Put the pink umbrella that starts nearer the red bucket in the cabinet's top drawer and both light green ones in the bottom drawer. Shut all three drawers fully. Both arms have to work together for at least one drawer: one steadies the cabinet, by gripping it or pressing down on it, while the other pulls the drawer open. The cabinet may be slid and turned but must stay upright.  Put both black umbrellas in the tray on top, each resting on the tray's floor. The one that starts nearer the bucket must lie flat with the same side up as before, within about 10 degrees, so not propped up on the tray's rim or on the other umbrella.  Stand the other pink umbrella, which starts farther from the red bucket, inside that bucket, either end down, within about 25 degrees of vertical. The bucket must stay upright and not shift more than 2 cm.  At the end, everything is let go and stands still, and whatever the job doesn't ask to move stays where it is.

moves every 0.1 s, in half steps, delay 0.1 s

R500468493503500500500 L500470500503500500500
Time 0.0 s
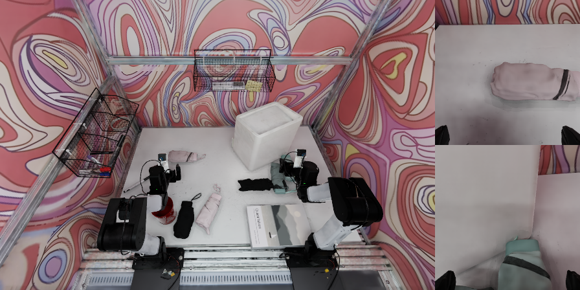C551 R591701392496533594600506503090 L437699380494539592600503505089

R501438486504500501500 L501438498
R500396470 L502394494
R498374459 L505362494504502501500
R492368444494496498500 L515358469494510501500
R486370438485494496500 L527380443482516501500
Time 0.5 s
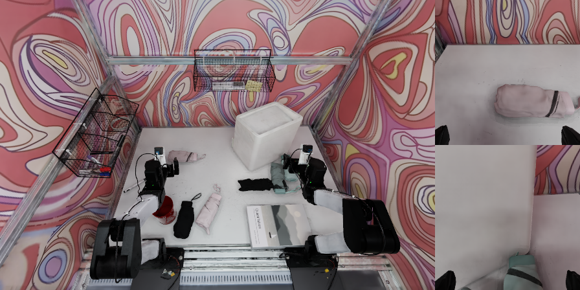C551 R591679386495525597600506503090 L437677379494532595600503505089

R476378425476490495500 L545408406469528505500
R466392415470484493500 L560430382462536507500
R457406406463482493500 L571446361457542508500
R455412402460480490500 L575450352454546508500
R454414404458478489500 L576452347453548510500
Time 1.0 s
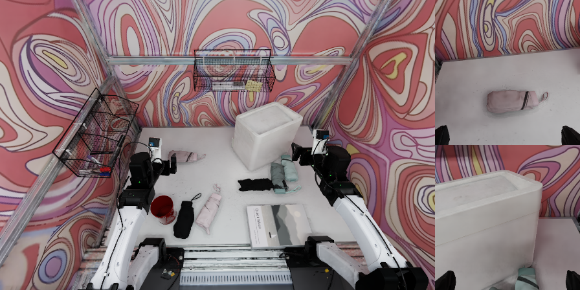C551 R585645373488528595599504511090 L447651360511540591599505486089

R457416403460480487500 L574452343453548510500
R459414400461480489500 L572454342453548510500
R459412400462480487500 L570454342453548510500
R469422407465484487500 L558458351457542511500
R476430412468486486500 L547468366459536512500
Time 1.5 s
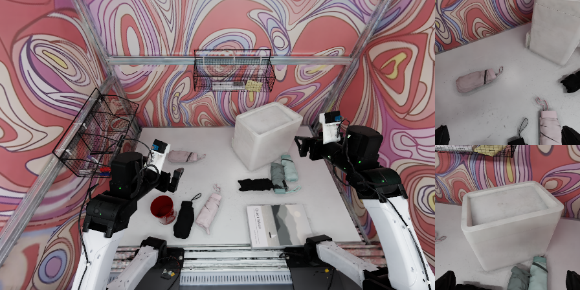C551 R575615358475539589597502526090 L463631332538554575588505453089

R488462429470492487500 L525488396462522511500
R496482442471496489500 L506494422469510512500
R505510456477500491500 L487508458477496511500
R509518467483502492500 L481512476487492508500
R511518476488502496500 L480512490492490504500
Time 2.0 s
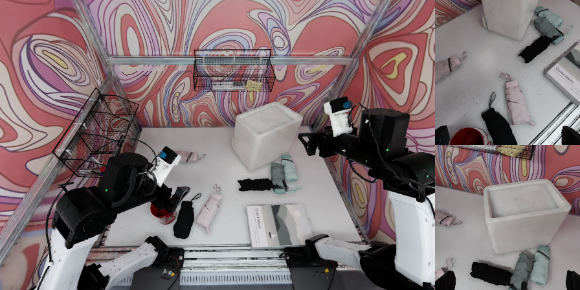C551 R572607349473549583595500531090 L469628318546566559579500439089

R508508483494502498500 L484506495496492502500
R507498488 L488502496499494502500
R504496491 L490500497
R503494492 L492498497
R502496494 L496496499
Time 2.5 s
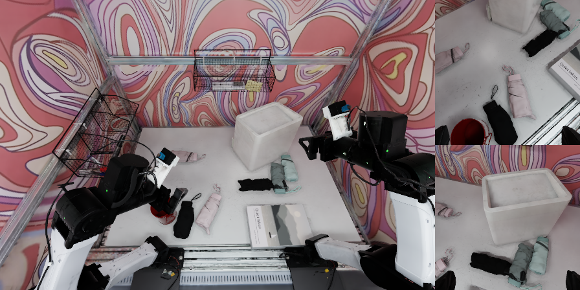C551 R573609348474552581595499531090 L467629317543568559581500442089

R502498497 L498494499
L500494500
L501496498
hold
hold
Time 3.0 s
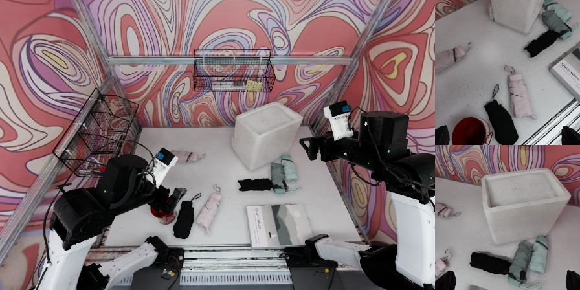C551 R573608347474552581595500530090 L467628317542568560582500442089

hold
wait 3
R486510515497498500488
R476520529496496499488
R458540556492494497471
R444556583489492494477
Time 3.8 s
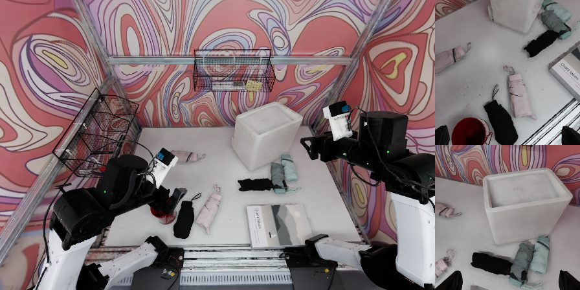C551 R571609348473553581595500532073 L467628317542568560581500442089

R429568606489490494473
R419574622489488494484
R413578627489486494491
R411568623492484497500
R409564619492482497500
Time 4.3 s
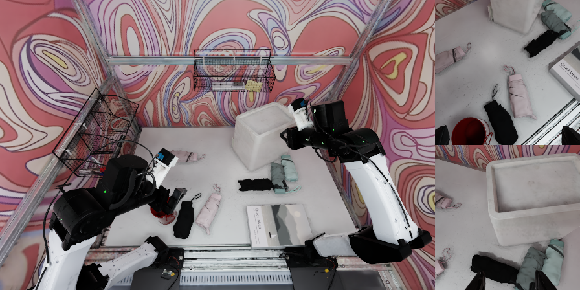C551 R557627371472565571593500537040 L467628317542568560581500442089

R406564617492482497500
R413552604495482496500
R422544592497482498500
R441530566500484497500
R453522550501486498500
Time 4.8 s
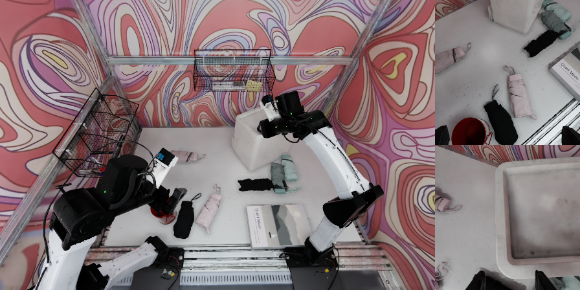C551 R543640390469571563590500543040 L467628317542568560581500442089

R468512526501488498500
R478502513503490500500
R484500505503492500500
R486502505502494501500
R486502505502494501500
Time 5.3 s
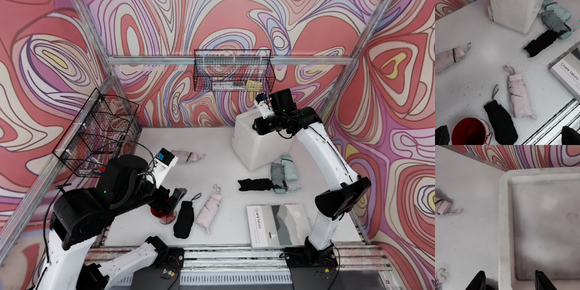C551 R540642394468572562589500546040 L467628317542568560581500442089

R486502505502494501500
R489502504
R490504503
R495504504
R498502503
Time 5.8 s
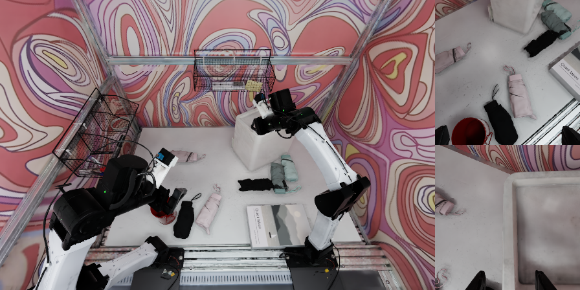C551 R538642394466571562588500548040 L467628317542568560581500442089

hold
hold
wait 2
R495520506495500496500
R488540516492500494500
R483562522489500492500
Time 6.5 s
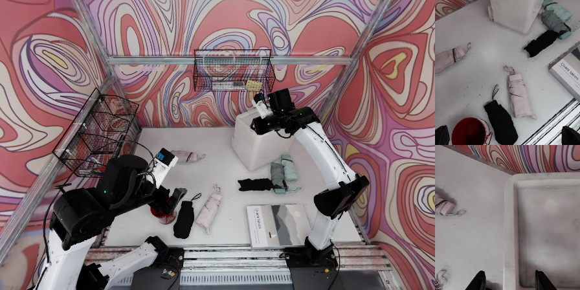C551 R538643396466572561588500548040 L467628317542568560581500442089

R482576524484500491500
R487568520487500490500
R491558518490500493500
R496532509496500495500
R499514504
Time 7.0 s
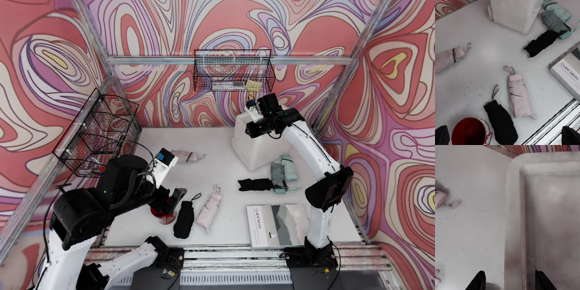C551 R534656400469578554587501549040 L467628317542568560581500442089

R503508500
R504510498
R504510498
R505512496
R505512496
R502510497
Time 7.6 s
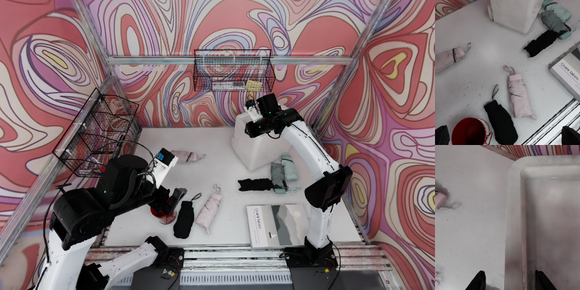C551 R534656400469578555587500550040 L467628317542568560581500442089

R502502497
hold
hold
hold
R501500498499502502460
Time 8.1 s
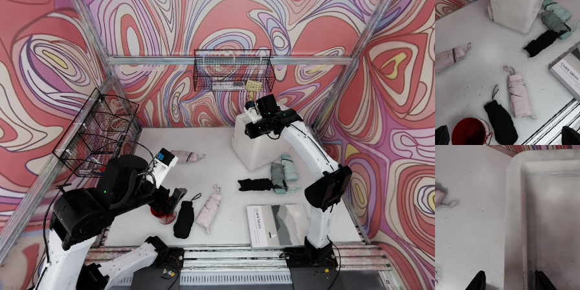C551 R534657400469578554587500549040 L467628317542568560581500442089

R501500498499502502460
R500500497499500502483
R498500496499500502486
R498500496499500502486
R498500496499500502486
R498488496
R498478496
R499476494499492502490
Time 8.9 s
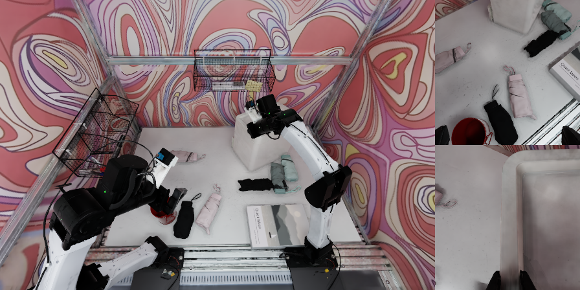C551 R535657400471578555588499548015 L467628317542568560581500442089

R500476493499488502490
R500478490502480501490
R498478489502476501490
R497478488502472501490
R494478485503468502490
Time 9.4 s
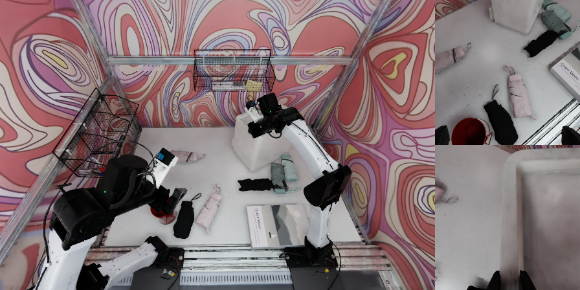C551 R536656400469580552585500552015 L467628317542568560581500442089

R492480487503466502490
R490480487505464504490
R488480486505462504490
R486480485505462504490
R488480483505460504490
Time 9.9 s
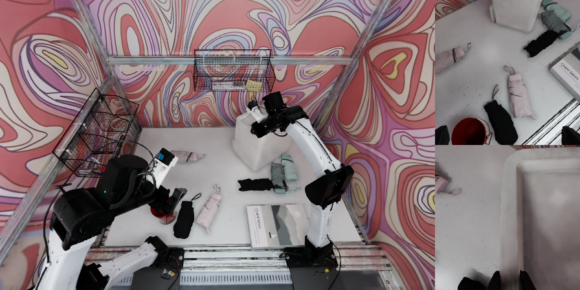C551 R538656399464580548580500560015 L467628317542568560581500442089

R486480482505460504490
R485480484505458504490
R485480484506458505490
R485480486506458505490
R485480486505458506490
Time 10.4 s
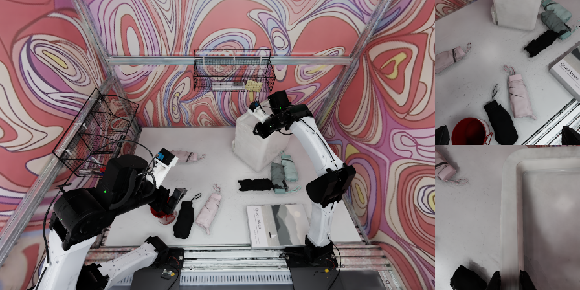C551 R541656398459581542571500570015 L467628317542568560581500442089

R485480486505458506490
R485480486507458508490
R486486489507464508490
R484490491507468508490
R481496496507478508490
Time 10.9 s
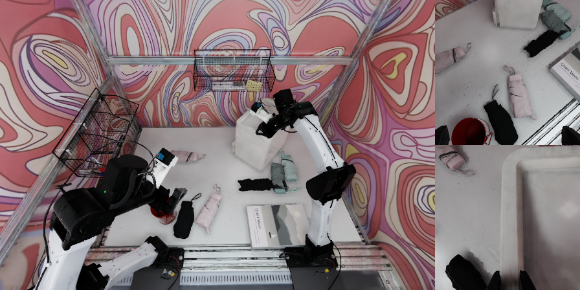C551 R543656397455581537563500578015 L467628317542568560581500442089

R480504500507484508490
R478504499507486508490
R477502501505486506490
R476500502505486506490
R475500504504486505490
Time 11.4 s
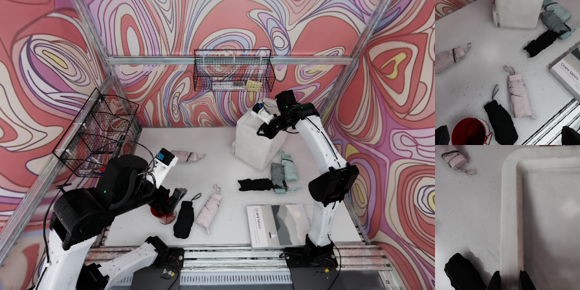C551 R544657397453580537562500578015 L467628317542568560581500442089

R475500504504486505490
R475500504504486505490
R476500502504486505490
R476500502504486505490
R478500503504488505490
R482498501504492505490
R484498501502494504490
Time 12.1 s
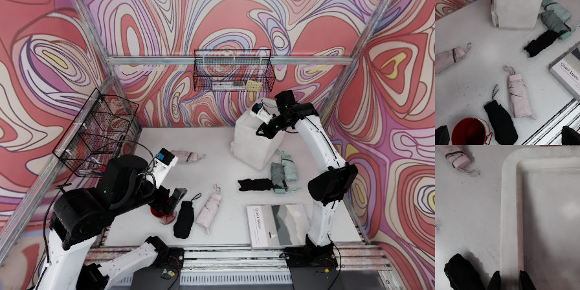C551 R543657397451580536559500581015 L467628317542568560581500442089

R486498502502496504490
R486498502503496502490
R487498500
R489498502
R492498501
hold
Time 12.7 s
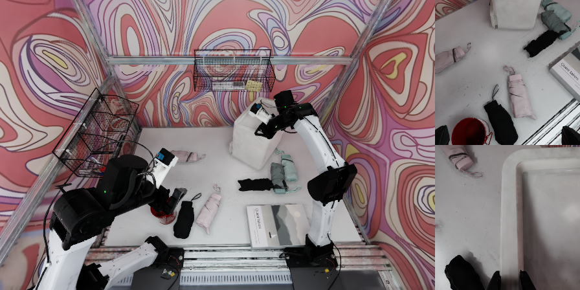C551 R541657397450579535557500582015 L467628317542568560581500442089

hold
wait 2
R502500501500502500526
R502500501500502500526
R504500501500504500521
R532508501494512495500
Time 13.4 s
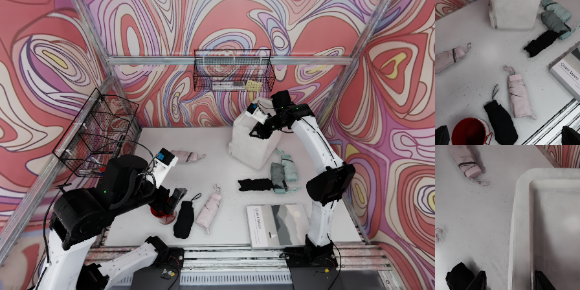C551 R535655397444575535551498586039 L467628317542568560581500442089

R540510500490514493500
R537506497490514493500
R531504498493512492500
R521500498496510495500
R519464491503506502500
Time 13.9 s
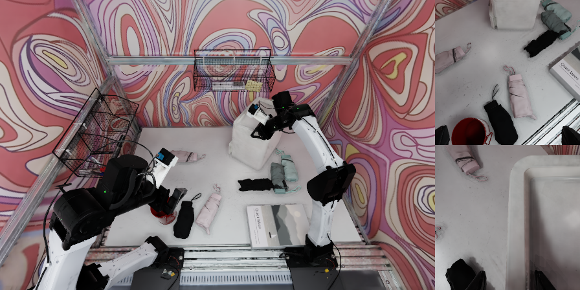C551 R539658397448578534555500583039 L467628317542568560581500442089

R522432484510502507500
R528400479513500512500
R530382470517500518500
R525394469517518518500
R520418473514536515500
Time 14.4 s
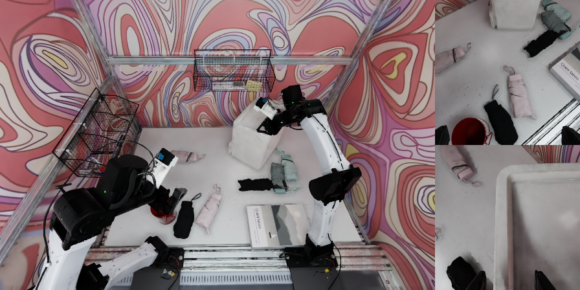C551 R546645396447574542560498580039 L467628317542568560581500442089

R520444487512564511500
R523456509516584509500
R524470525517596508500
R534472535518606509500
R539490544518612506500
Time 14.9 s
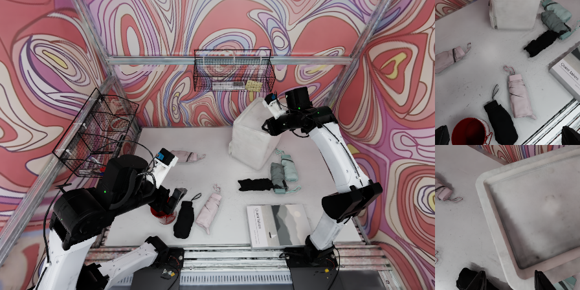C551 R549640392469571563589497546039 L467628317542568560581500442089

R541510548515614504500
R546516542516616502500
R549522539516616502500
R550520527517610500500
R549512514518604499500
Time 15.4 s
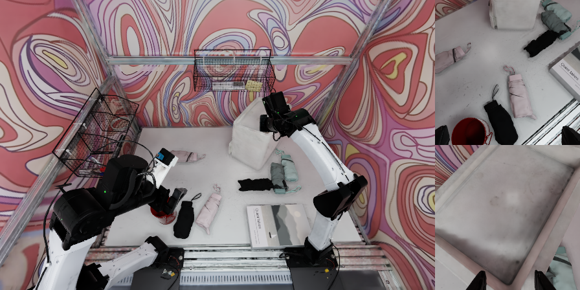C551 R554644399515568572598497483039 L467628317542568560581500442089

R546506505517584498500
R541508498512568497500
R536498485508544496500
R529482481508526496500
R520482480506514495500
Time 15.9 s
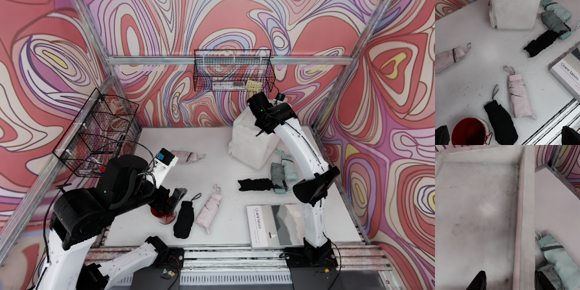C551 R560645400540564566585501447039 L467628317542568560581500442089

R511484488506508495500
R506484492506504495500
R505484494506502495500
R503486492505502494500
R503484492505502496500
